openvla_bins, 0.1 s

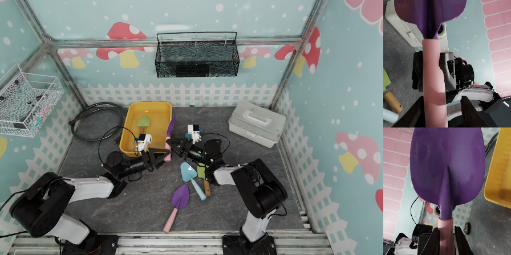R -87 61 804, -92 -36 15, -2 42 91, 18. L -94 107 770, 94 -30 12, -1 -40 -91, 45. Camera 887, 0 -62 -78

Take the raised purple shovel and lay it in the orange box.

129 127 128 127 128 129 0 128 128 128 129 127 128 120
